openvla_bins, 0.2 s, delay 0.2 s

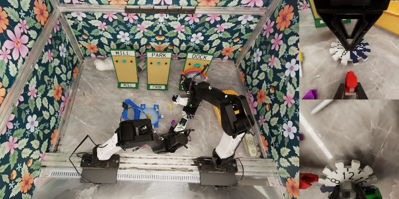R 233 74 1044, 1 52 86, 50 -74 44, 21. L 193 144 1016, 47 -55 69, 87 43 -25, 15. Camera 990, 0 -51 -86

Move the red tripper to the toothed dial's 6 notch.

128 128 128 128 128 128 28 130 124 129 128 128 128 34
